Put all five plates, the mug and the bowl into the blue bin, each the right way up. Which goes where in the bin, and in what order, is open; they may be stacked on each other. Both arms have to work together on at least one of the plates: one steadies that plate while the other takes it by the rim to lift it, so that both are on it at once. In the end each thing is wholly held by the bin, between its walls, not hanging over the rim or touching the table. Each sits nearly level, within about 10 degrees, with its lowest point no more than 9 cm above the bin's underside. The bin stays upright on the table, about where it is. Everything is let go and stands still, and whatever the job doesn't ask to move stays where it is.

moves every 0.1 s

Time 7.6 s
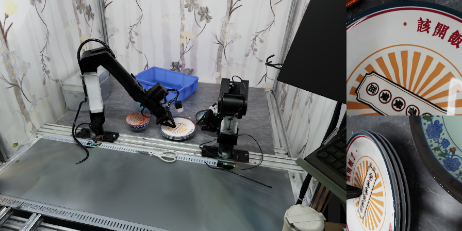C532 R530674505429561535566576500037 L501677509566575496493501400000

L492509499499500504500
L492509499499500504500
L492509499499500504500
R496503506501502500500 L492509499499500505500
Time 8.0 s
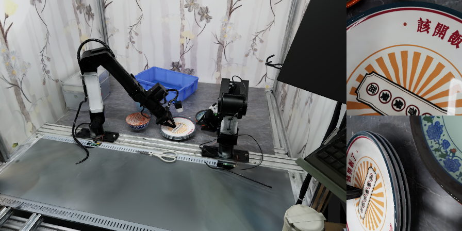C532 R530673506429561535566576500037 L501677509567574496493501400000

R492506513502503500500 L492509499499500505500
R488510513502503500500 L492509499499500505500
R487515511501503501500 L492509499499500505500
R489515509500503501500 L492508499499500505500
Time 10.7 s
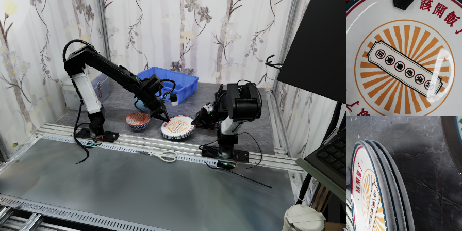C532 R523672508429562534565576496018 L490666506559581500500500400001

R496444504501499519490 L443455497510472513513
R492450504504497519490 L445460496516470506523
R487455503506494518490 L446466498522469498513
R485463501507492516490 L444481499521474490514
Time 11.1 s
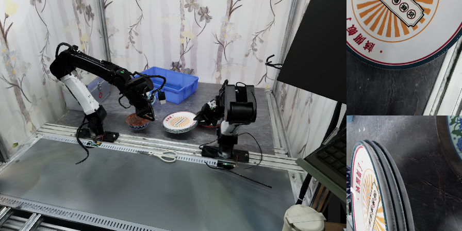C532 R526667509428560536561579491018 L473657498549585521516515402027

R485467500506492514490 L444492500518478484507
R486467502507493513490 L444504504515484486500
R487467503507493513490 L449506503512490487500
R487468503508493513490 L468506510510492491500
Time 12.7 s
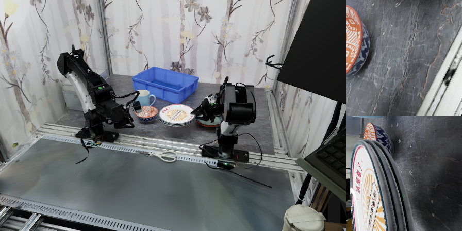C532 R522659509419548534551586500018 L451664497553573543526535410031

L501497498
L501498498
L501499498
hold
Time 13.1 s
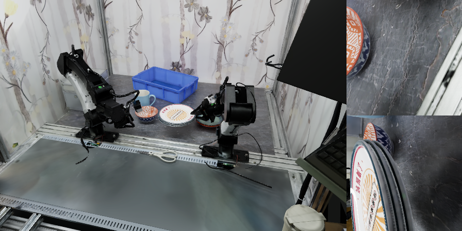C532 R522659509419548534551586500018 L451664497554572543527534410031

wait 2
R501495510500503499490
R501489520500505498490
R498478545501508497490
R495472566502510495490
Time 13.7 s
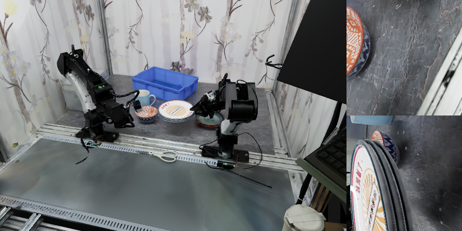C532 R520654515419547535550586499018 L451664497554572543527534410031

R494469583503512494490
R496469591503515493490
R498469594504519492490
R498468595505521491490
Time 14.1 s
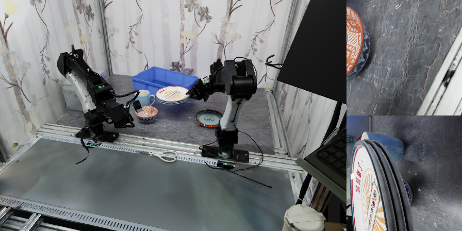C532 R516645540424551540553584493018 L451664497554572543527534410031

R499470595505524490490
R500472595505526489490
R501474596505529489490
R502474597505530489490
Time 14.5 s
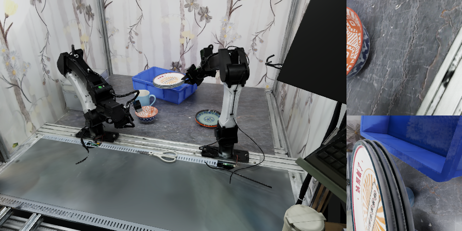C532 R511637567435556551558580485018 L451664497554572543527534410031

R502477596504531489490
R502479594503531489490
R499484592503530489490
R497487589503529489490
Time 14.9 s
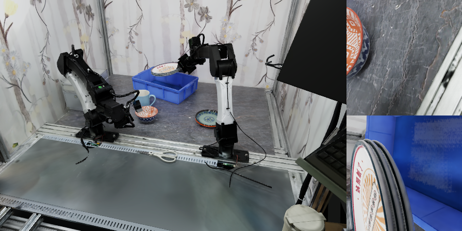C532 R505633595450561561559576472018 L451664497554572543527534410031

R491496586505527490490
R487502583506526491490
R483517572508523493490
R480527563510521495490
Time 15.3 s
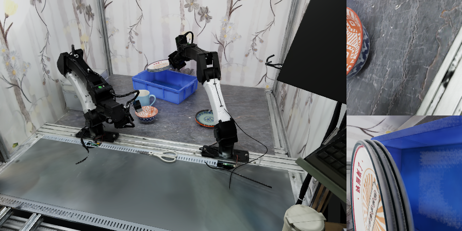C532 R494640618461563568558573465018 L451664497554572543527534410031

R488536544509519496490
R494537533510517496490
R505522524511515496490
R510503524515513498490
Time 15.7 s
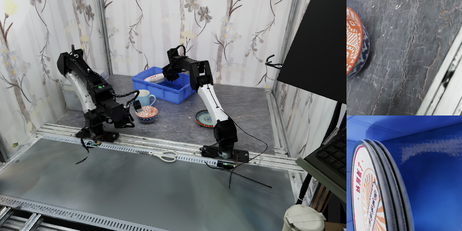C532 R488661621466569564560568458018 L451664497554572543527534410031

R518507519512512496504
R522518513509512494500
R525521508507511493514
R526518505506511492500
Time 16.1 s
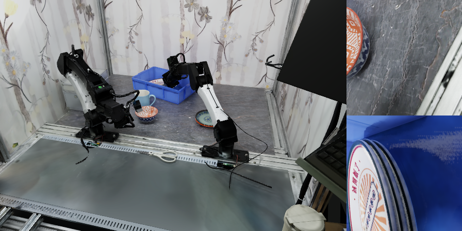C532 R488673620467569564559568457026 L451664497554572543527534410031

R519525498502507494500
R509521498503503498494
R508510501504503498494
R512507500502505496500
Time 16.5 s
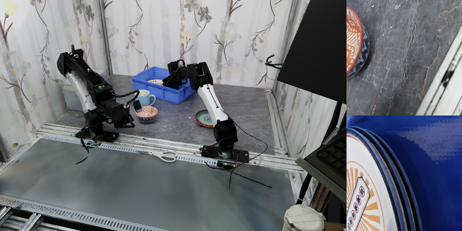C532 R486678619462567564557571459025 L451664497554573543527534410031

R517507500500507493500
R517507500500508492500
R518507500500508492500
R519507500500508492500
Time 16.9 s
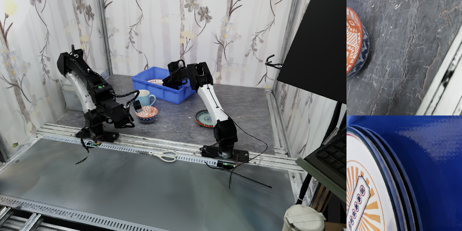C532 R486678619461567564557572460025 L451664497554573543527534410031

R519507500500508492500
R517507500500507492500
R516507500500507492500
R515507501500506493500
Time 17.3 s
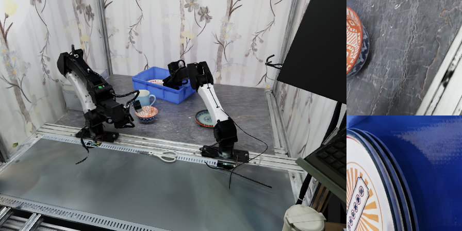C532 R487678619464567565557571459025 L451664497554573543527534410031

R513507501499506494500
R511508501499504495500
R509507501499503496500
R508507500498502497500
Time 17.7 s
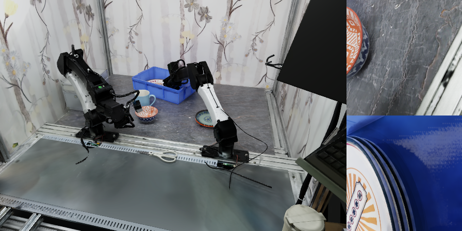C532 R489678619468567567558570458025 L451664497554573543527534410032

R506507499498502497500
R505507499498501498500
R504507498
R503507498
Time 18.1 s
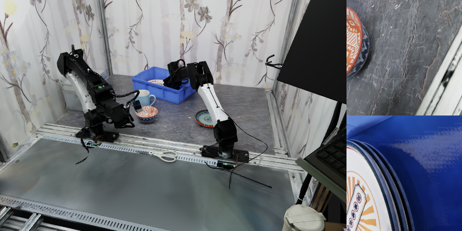C532 R489678620469567567559569458025 L451664497554573543527534410032

R502507498
R493485504503498503526
R484463510509497507526
R483461509509496507514
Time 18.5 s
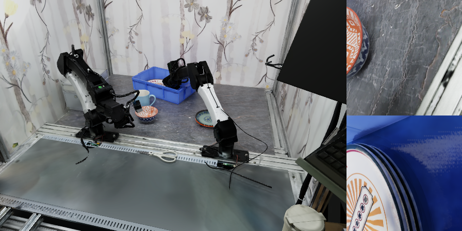C532 R489676620469567568559569458050 L451664497554573543527534410032

R484463507508496507500
R491455500508496507500
R498446493508496506500
R501440488507496505500
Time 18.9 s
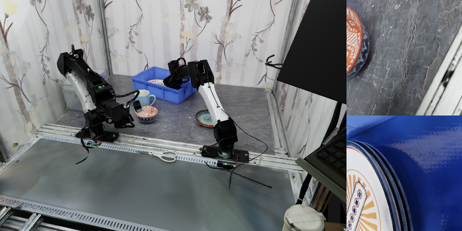C532 R492675617471569566560567456050 L451664497554573543527534410032

R500434490507496505500
R496423487506494503500
R495420478502493501500
R502419465499491500500
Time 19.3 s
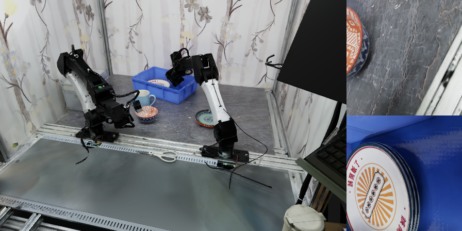C532 R496661611473573563563563454050 L451664497554573543527534410032

R508415457499490500500
R515418452502489505500
R521429449503488509500
R527449446508489514495
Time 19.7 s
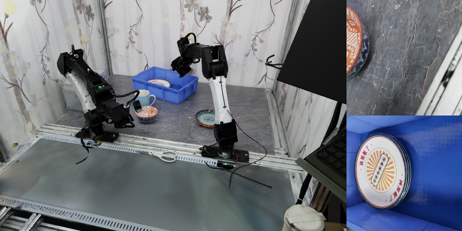C532 R507641594472576559566560455049 L451664497554573543527534410032

R528462449513491517495
R527473446518493518494
R525469451525494517500
R523470452527494515494
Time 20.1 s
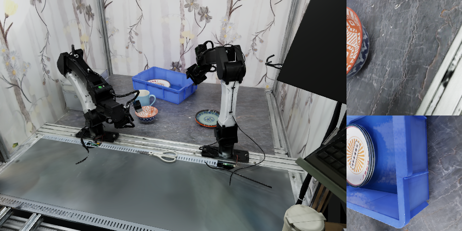C532 R525644570468573560560565453042 L451664497554573543527534410032

R524472453526494512495
R524479455522492509494
R525488454518489507500
R525496453516487505494
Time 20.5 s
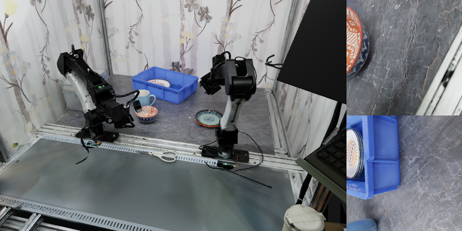C532 R538645552467566567557571458035 L451664497554573543527534410032

R525503451514486503500
R524510449513485501500
R523515449512484500500
R523520452511484499500
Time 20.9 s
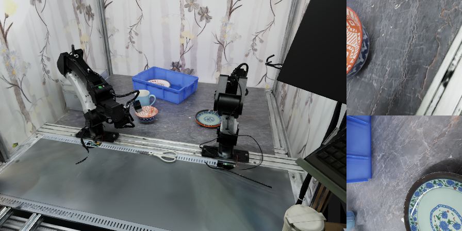C532 R557654532470564570558571460031 L451664497554573543527534410032

R522523455511484498500
R518528458509487500500
R515533461507489501500
R499529475504491505500
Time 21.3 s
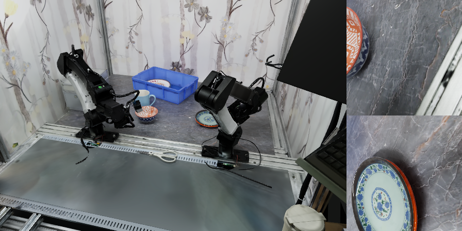C532 R569668515472568568557568454031 L451664497554573543527534410032

R488522489503492507500
R483506502507492506500
R490495509510494503500
R494490512511495502500
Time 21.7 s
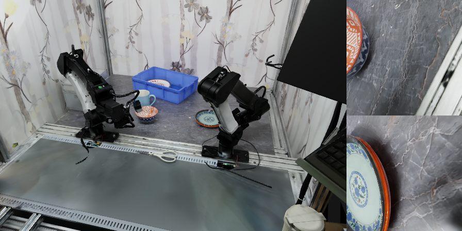C532 R567674511467570563556568453031 L451664497554573543527534410032

R495489512511496503500
R495489512510496503500
R495489512510496503500
R495490512510497503500
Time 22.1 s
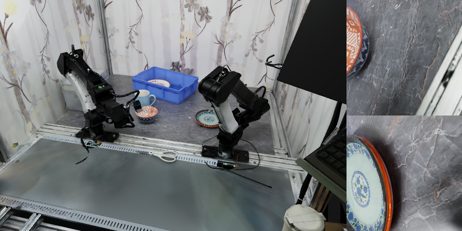C532 R567674511466569564556570455031 L451664497554573543527534410032

R496490510509497502500
R496492507507498502500
R497494504504499502500
R497497502
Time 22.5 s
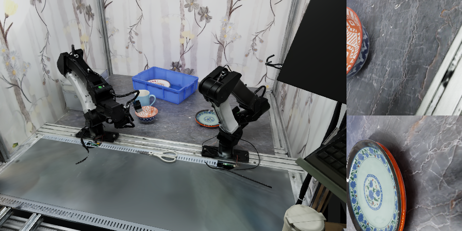C532 R566672514464564568556573461031 L451664497554573543527534410032

R498499501
hold
hold
hold
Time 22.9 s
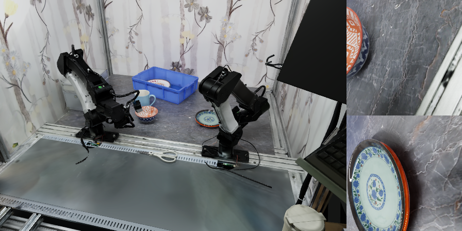C532 R566671514463563568556574462031 L451664497554573543527534410032

R500505507500502500500
R500509514501503499500
R499512519501503498500
R502512521501504497500
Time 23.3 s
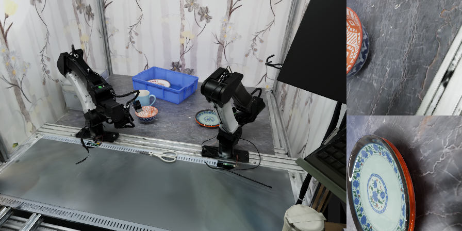C532 R562674517461562568555575464031 L451664497554573543527534410032

R504513522500505496500
R505514521500505496500
R506512519500505496500
R508510517501505495500
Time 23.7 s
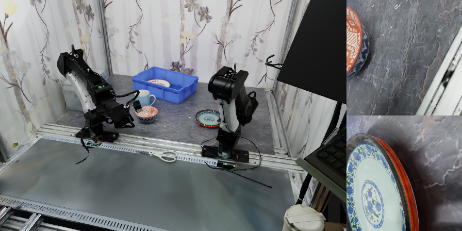C532 R559679521459561567554576463031 L451664497554573543527534410032

R507509515501504495500
R504512511499504495500
R505512506497504496470
R507512501496505496470
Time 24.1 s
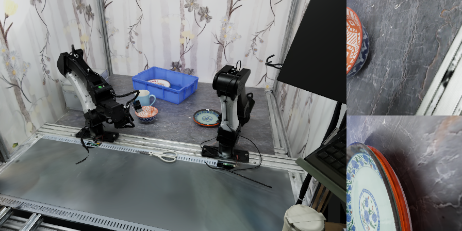C532 R557680524459560568554577465012 L451664497554573543527534410032

R509507501497505496488
R510506502498504495490
R510505502498503494490
R510505502498503494490
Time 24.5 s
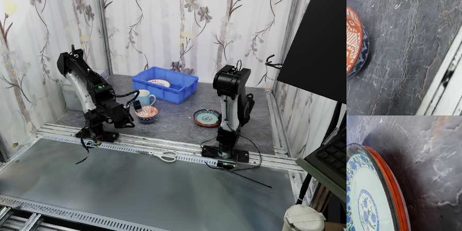C532 R557680524458560568553577464011 L451664497554573543527534410032

R510489501498503494490
R509473501499503495490
R508457501499503495490
R504447502
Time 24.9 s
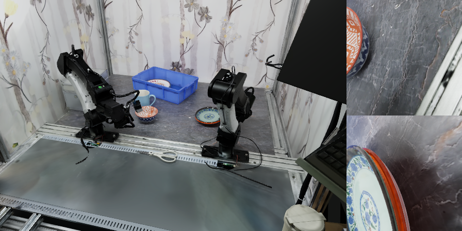C532 R560673525466564569557573461011 L451664497554573543527534410032

R499460500
R495478498498498504491
R493492496497498505491
R495493499499498504491
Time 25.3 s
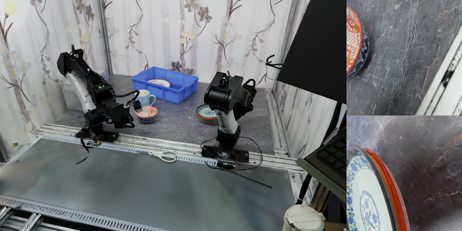C532 R560669523466566567556571457011 L451664497554573543527534410032

R497488503503498502491
R498486506505497501491
R499485506505497501491
R499487506505497501491
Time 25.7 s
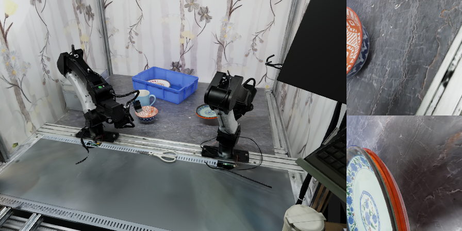C532 R560667524466566567556571458011 L451664497554573543527534410032

R497490504504498501491
R496496501502498502491
R497498500
hold
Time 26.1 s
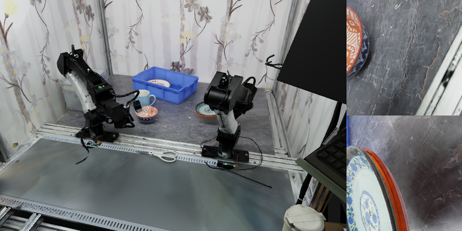C532 R560666524463564568556573461011 L451664497554573543527534410032

hold
hold
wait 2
R499495506499504500491
R497489511498507500491
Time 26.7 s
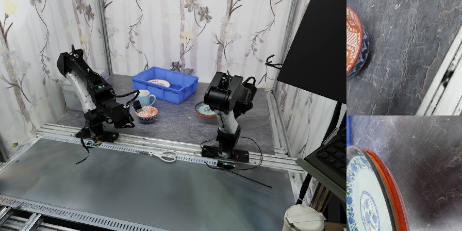C532 R558665525462564567555574461011 L451664497554573543527534410032

R487475531500508499491
R481462549502510497491
R475454564504510496491
R475452572505511497491
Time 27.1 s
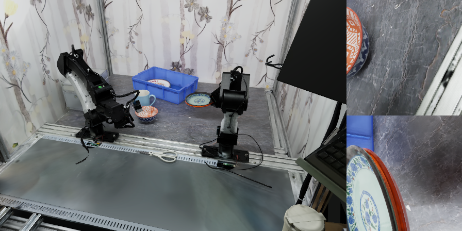C532 R545655536459564565557574463011 L451664497554573543527534410032

R478456576505513497491
R478459578505513497491
R478462581506512497491
R476463582507511497491
